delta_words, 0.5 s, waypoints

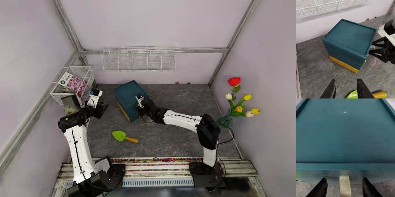R -55 707 498, -50 52 70, 81 -1 59, 50. L -245 560 402, 40 51 76, 89 -1 -46, 34. Camera 891, 1 78 62, 100 -1 0

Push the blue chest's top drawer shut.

R right 24 up 65 near 26 tipaway 1 tipleft 1 open 20 L right 0 open 1
